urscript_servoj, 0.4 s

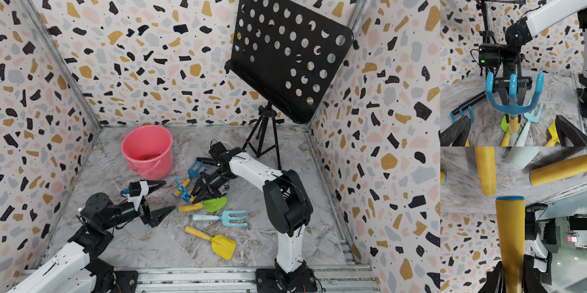R joints 32 109 82 -56 -59 100, 239 13 146, -39 75 -53, -89 -45 2, 20. L joints -25 42 18 24 40 1, 200 91 243, 43 -90 -1, -90 -43 0, 91. Camera -134 -67 881, 64 -2 -76, -1 -100 1
servoj([0.5518, 1.9045, 1.4252, -0.9802, -1.0211, 1.7405]) # right
rq_move(199) # right
servoj([-0.4395, 0.7404, 0.3055, 0.4189, 0.6997, 0.0204]) # left
rq_move(0) # left

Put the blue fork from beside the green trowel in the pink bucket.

servoj([0.5503, 1.8961, 1.4149, -0.9750, -1.0176, 1.7426]) # right
rq_move(255) # right
servoj([-0.5129, 0.8664, 0.3474, 0.5075, 0.6493, 0.0294]) # left
